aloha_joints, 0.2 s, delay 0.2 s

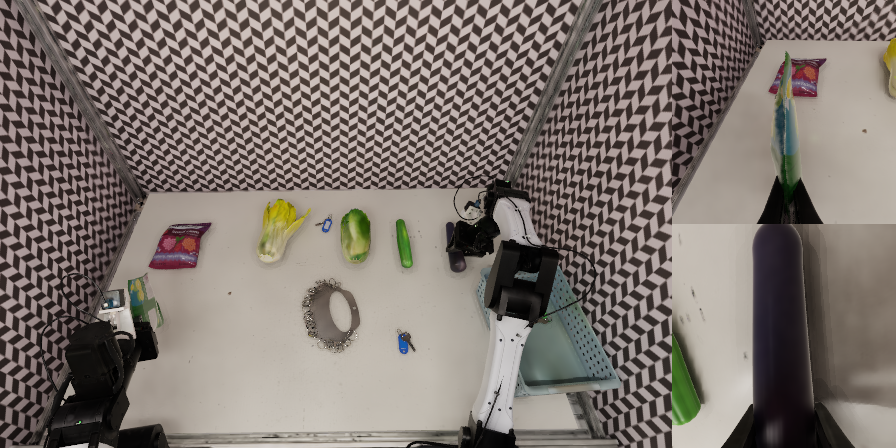R joints -15 141 124 -68 -22 -5, 495 -371 29, 16 34 -93, -13 -92 -36, 36. L joints 8 23 25 -29 -5 2, 232 356 170, 85 22 -47, 21 -97 -8, 8. Camera -109 -48 883, 64 0 -77, -1 -100 -1
[0.139, 0.409, 0.438, -0.506, -0.095, 0.041, 0.08, -0.262, 2.468, 2.164, -1.186, -0.389, -0.085, 0.39]

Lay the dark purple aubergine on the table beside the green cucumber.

[0.166, 0.302, 0.435, -0.491, 0.157, -0.170, 0.05, -0.258, 2.471, 2.138, -1.113, -0.412, -0.081, 0.35]
